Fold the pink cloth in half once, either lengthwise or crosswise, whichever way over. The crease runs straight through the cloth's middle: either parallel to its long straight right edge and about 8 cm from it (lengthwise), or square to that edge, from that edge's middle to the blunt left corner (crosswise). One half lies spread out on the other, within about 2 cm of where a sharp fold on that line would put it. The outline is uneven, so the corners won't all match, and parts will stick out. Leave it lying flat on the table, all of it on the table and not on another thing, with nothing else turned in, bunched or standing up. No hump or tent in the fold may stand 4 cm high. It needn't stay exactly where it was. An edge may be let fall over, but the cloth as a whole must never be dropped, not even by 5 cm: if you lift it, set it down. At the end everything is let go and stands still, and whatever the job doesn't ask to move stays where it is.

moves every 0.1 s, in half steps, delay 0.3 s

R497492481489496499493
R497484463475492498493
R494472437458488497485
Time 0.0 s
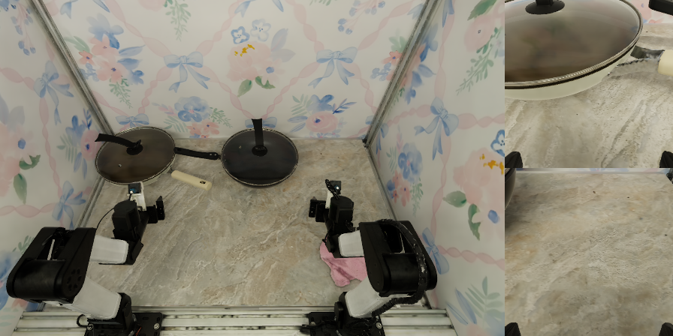C550 R565699381511545588599495490093 L405696381489538592599506509093

R491470418442482497489
R489488394422478495481
R487512367405474494486
R483534344393472494479
R483542328388470495486
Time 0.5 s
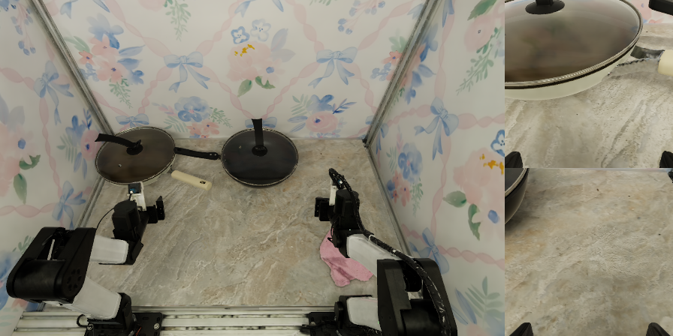C550 R564689376508555583600493495073 L405696381489538592599506509093

R483542326391470495488
R485540329397472496494
R486540341405474497500
R488532356416476498500
R489518386435480498500
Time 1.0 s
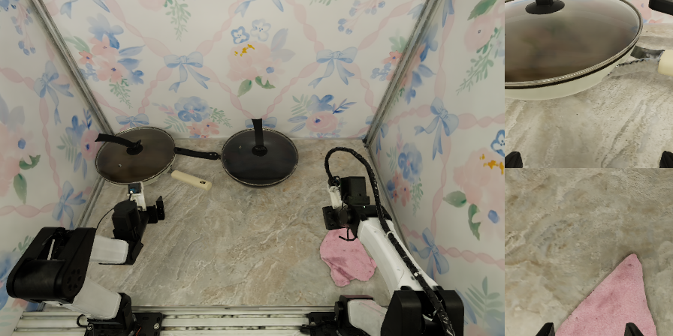C550 R562688355502589545599491514046 L405696381489538592599506509093

R489506413450484500500
R492498441467488502500
R495494460480492501500
R494494471486494502500
R495494478488494502500
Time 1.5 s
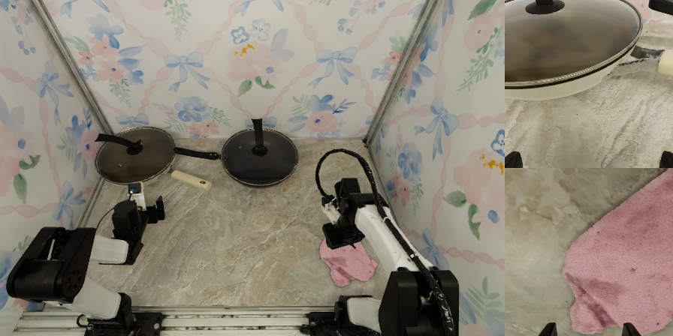C550 R561694337501600507596497526044 L405696381489538592599506509093

R494494481490496501500
R494492481490496501500
R494494484491496502500
R497498487493498501500
R498500491
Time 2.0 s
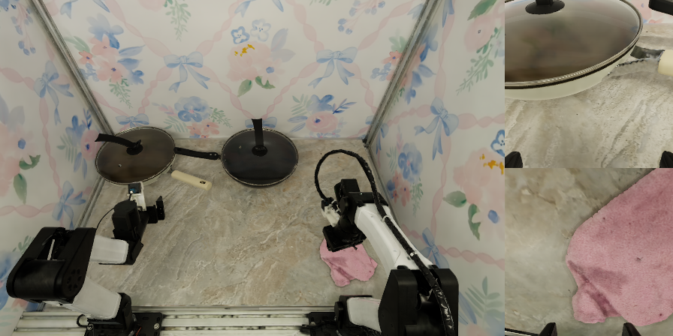C550 R561694335501600503596498528044 L405696381489538592599506509093

R497500497
hold
hold
hold
hold
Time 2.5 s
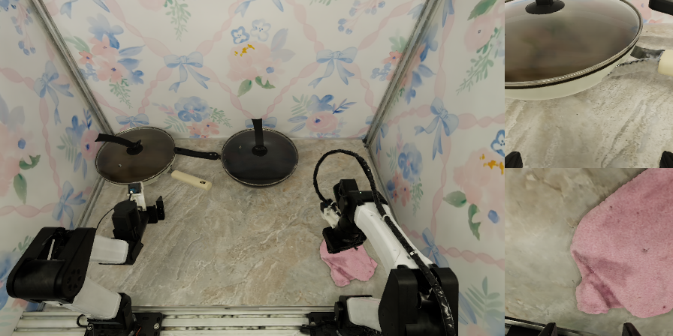C550 R561693333501600499596500529044 L405696381489538592599506509093

R493530495
R488558489501504502500
R488564486
R491570489503508500500
R492570499507508499500
R493576501507508499500
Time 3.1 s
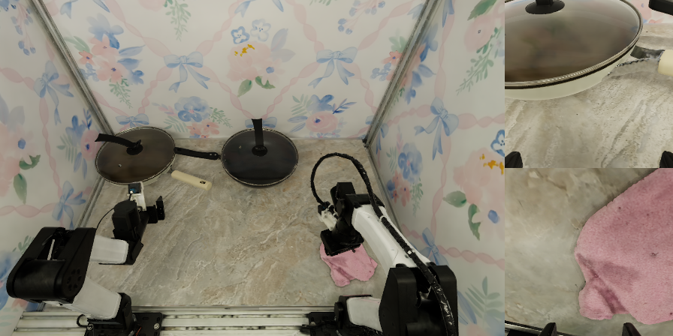C550 R560697331500600497595500530044 L405696381489538592599506509093

R494572502506508500500
R498560510507506499500
R498550513508504501500
R499540511507504499500
R501534507506504500500
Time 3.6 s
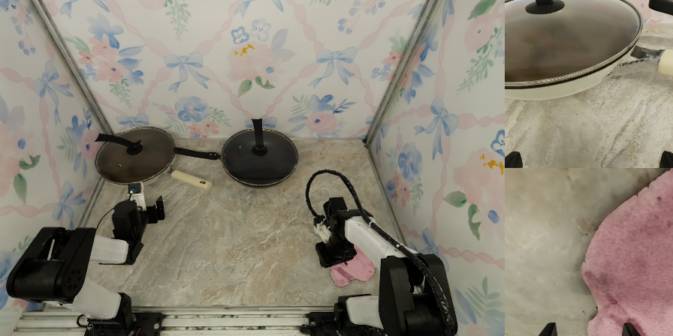C550 R558710328500600496596501529044 L405696381489538592599506509093

R501524504504504499460
R503518500503504500460
R502516496502504499479
R506514492500504497493
R506512492500504497493
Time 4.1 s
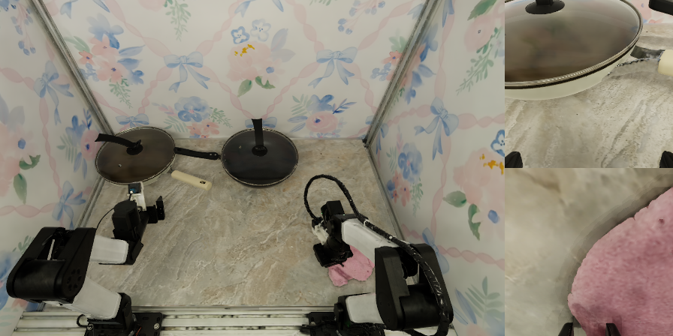C550 R557715330499600499596501528015 L405696381489538592599506509093

R506512492500504497493
R510482494
R512452495
R523424499
R532404507
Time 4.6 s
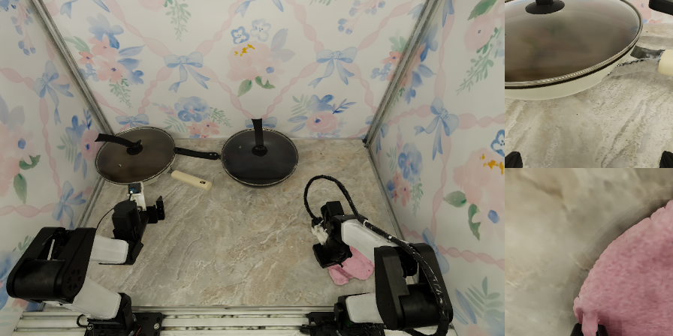C550 R557716330499600500596501528008 L405696381489538592599506509093

R528428502
R518462487495496497493
R509486479492494496493
R507490484493496498493
R506490492
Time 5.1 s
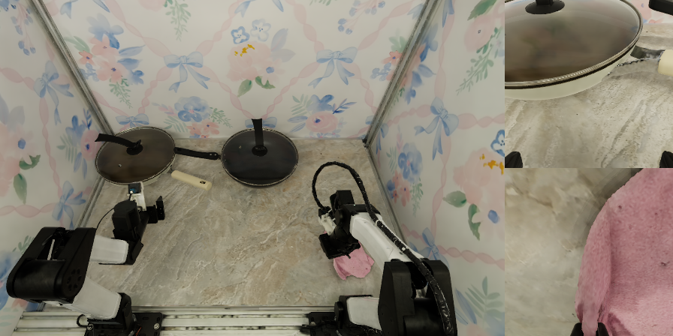C550 R560704333499600503597500525008 L405696381489538592599506509093

R507490496
R506490500
R505492503
R503494503
R503496503
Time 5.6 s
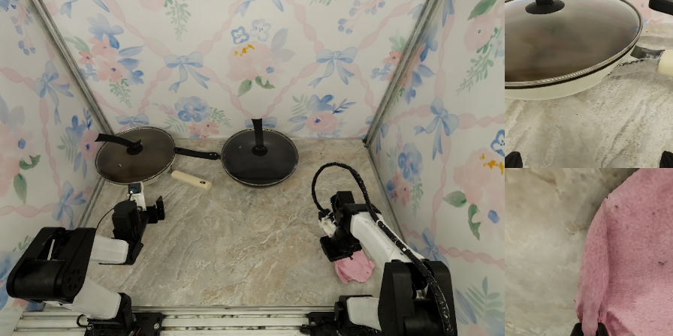C550 R560704330499600498596501527008 L405696381489538592599506509093

hold
hold
hold
hold
hold
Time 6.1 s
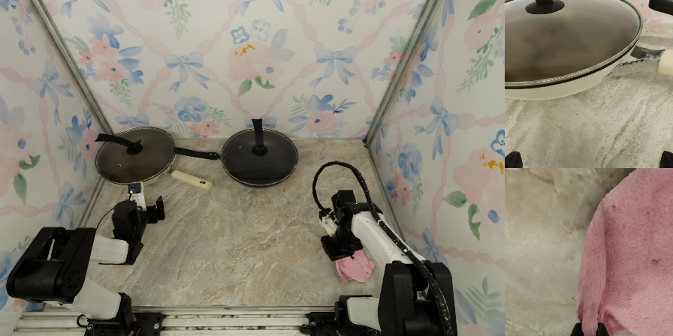C550 R561703331499600499596501527008 L405696381489538592599506509093

R525476511
R548450519
R577446529500494500493
R590460529497484500493
R596500521490474501493
R593524520490468501493
R585546522491468502493
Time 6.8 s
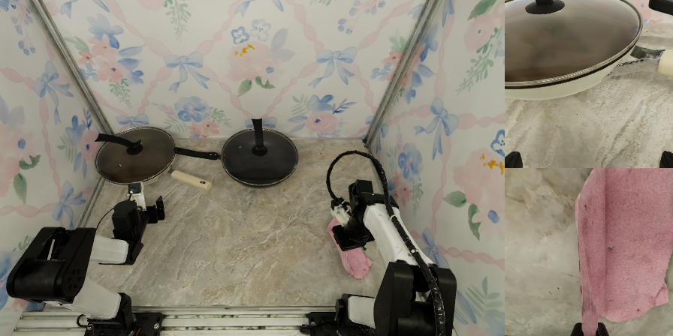C550 R570695336500600504597499523008 L405696381489538592599506509093

R580558532498470501493
R567564535503476500493
R555566534504480499493
R537560529504486499493
R527556522504490499493
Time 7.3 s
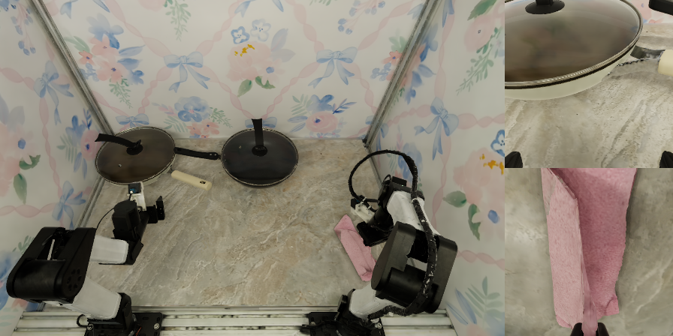C550 R589700339499600498594501533008 L405696381489538592599506509093

R514540514503494500493
R504530505
R496524498
R492522494
R491522492495498504493
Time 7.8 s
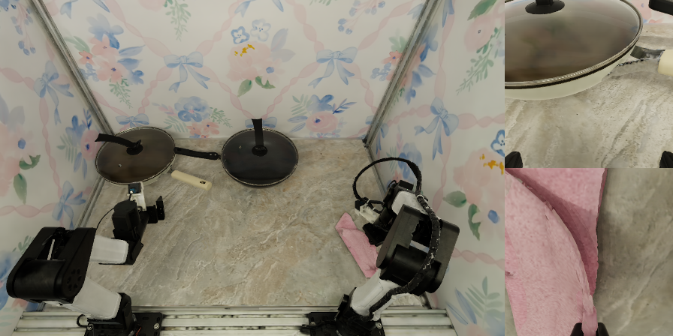C550 R597707344501600501592499539008 L405696381489538592599506509093

R489522491495498504493
R492520491495500504493
R492512494
R496504498
hold
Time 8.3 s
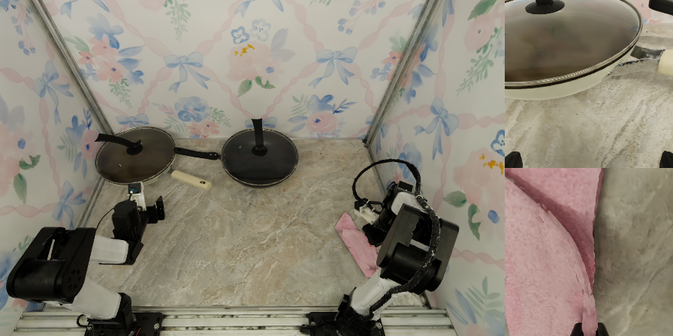C550 R597709344501600500592499540008 L405696381489538592599506509093

hold
hold
R498498501500500500520
R498494501500500500520
R498462504500500500539
R498430507500500500524
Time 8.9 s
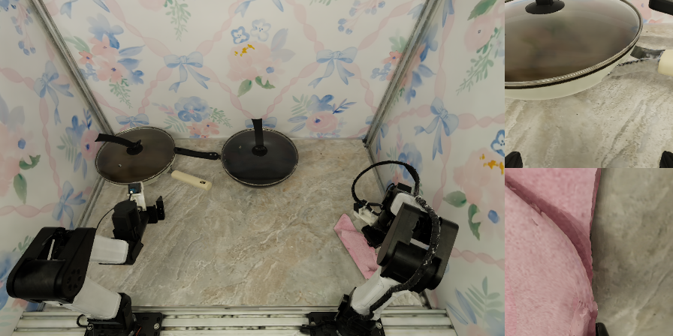C550 R596710344500600499592500540010 L405696381489538592599506509093

R485390526500500500535
R470360542503500500524
R446356554500500500531
R432366553497504503520
R444412524493506504510
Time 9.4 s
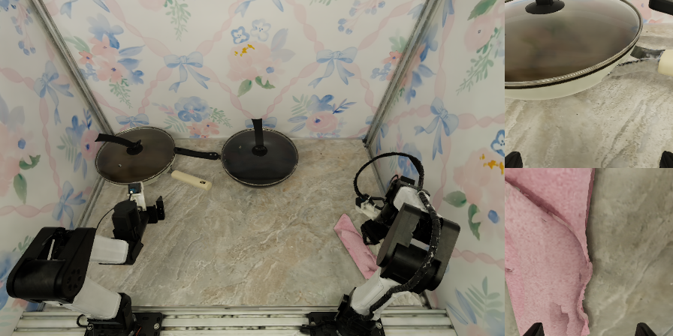C550 R596702347501600500591500541067 L405696381489538592599506509093

R468460496488508505500
R485496476487508506500
R492500481490506503500
R497496490496504501500
R498496494
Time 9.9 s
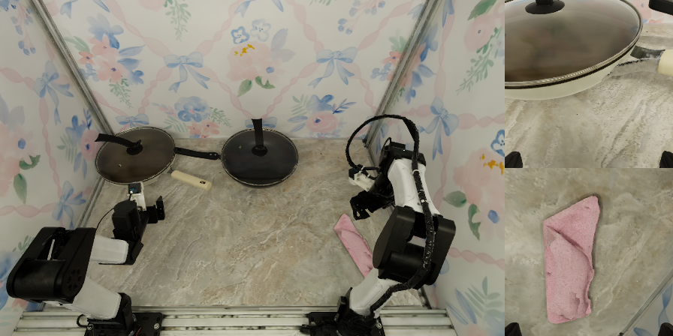C550 R588682357502600503591497542092 L405696381489538592599506509093

R500496497
R500496500
R501496502
R503496503
R501496504
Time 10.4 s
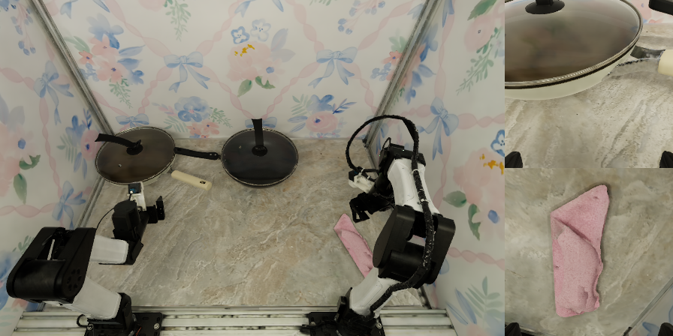C550 R587682355500600499591500540092 L405696381489538592599506509093

R501496504
R501496504
hold
hold
hold
hold
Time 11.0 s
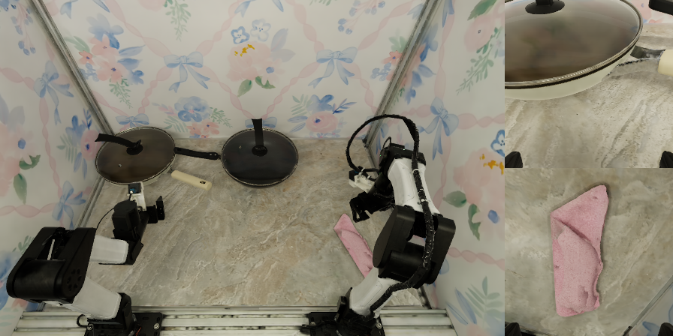C550 R588682355500600499592500540092 L405696381489538592599506509093

hold
hold
hold
hold
hold
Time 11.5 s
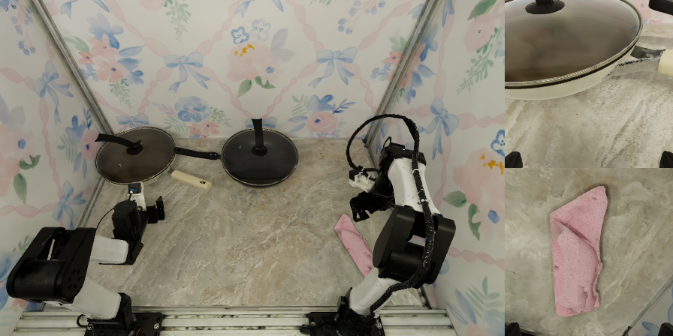C550 R588682355500600500592500540092 L405696381489538592599506509093

hold
hold
hold
hold
hold
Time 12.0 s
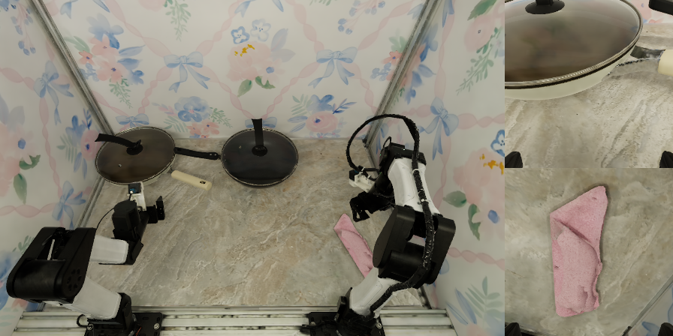C550 R588682355500600500592500540092 L405696381489538592599506509093

done
